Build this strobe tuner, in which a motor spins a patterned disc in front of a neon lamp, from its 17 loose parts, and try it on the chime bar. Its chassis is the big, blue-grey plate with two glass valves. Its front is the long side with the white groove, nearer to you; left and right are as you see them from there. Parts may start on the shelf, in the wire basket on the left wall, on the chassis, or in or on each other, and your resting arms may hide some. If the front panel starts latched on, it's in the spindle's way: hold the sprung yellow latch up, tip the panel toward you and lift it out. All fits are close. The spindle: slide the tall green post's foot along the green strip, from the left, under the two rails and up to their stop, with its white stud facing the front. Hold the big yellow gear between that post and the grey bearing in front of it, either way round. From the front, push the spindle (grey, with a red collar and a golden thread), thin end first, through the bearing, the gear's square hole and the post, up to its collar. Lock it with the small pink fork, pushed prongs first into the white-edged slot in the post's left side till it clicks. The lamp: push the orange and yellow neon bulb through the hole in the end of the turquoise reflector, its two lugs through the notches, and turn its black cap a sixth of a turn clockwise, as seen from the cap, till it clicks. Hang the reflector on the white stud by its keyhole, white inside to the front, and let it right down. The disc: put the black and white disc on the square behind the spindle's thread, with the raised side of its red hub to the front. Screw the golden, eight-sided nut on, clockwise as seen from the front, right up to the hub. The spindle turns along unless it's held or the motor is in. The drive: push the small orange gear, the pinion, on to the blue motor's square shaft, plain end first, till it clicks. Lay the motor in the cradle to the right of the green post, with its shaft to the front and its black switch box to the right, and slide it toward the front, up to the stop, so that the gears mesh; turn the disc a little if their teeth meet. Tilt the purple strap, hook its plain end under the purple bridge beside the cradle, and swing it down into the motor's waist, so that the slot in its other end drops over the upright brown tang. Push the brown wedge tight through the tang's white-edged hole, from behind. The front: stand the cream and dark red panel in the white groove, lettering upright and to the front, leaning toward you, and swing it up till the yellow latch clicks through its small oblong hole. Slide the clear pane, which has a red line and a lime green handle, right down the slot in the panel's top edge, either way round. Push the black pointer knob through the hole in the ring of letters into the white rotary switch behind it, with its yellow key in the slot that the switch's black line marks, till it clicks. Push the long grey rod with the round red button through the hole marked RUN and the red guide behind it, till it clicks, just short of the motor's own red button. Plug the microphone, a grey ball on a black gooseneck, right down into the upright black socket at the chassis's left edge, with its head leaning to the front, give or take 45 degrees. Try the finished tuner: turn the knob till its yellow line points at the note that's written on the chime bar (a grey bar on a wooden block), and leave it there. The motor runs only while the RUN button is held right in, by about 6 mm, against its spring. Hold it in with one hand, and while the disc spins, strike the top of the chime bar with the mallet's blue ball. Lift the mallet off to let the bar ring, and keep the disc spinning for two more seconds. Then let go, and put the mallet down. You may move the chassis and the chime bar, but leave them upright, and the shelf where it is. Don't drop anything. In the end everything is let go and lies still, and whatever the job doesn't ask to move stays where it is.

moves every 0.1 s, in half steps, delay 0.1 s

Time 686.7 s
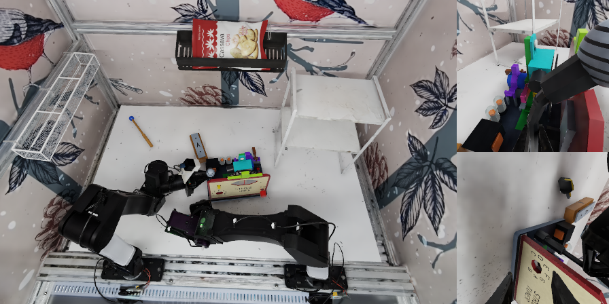C558 R480710327495572569478432569038 L485702354592518534535500406009

L498504498
L498504500
L498504500
L498504498
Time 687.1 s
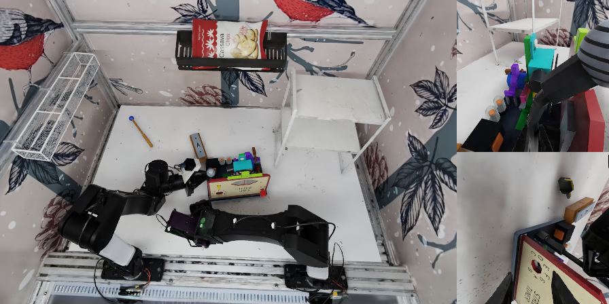C558 R480710327495572569478432569038 L485702354592519534535500406009

L498504500
L500502498
L502500498500500500492
L502500498500500500519
L502500498500500500519
L502498498502502500516
L504488500506502496500
L504484500508504496500
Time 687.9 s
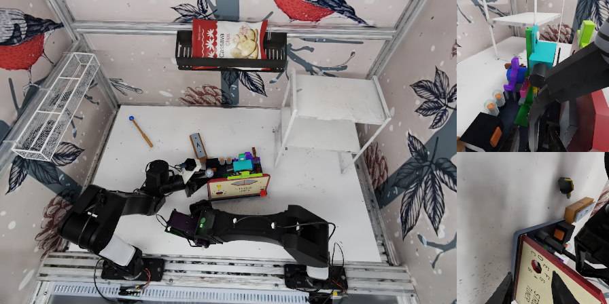C558 R480710327495572569478432569038 L485704354591522535536498407027

L504484500508504496500
L504486500508502496500
L504486500508502496500
L473488489
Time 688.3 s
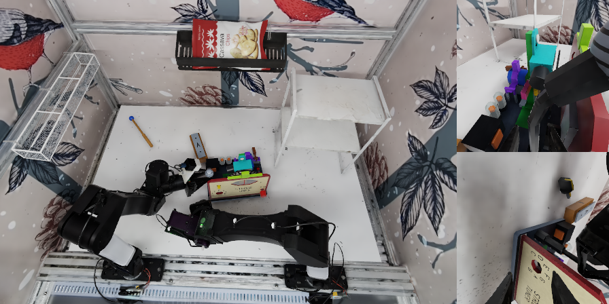C558 R480710327495572569478432569038 L485702354591520535536500407027

L445492481502500500500
L447494481
L445506489500490508500
L442532495495480514500
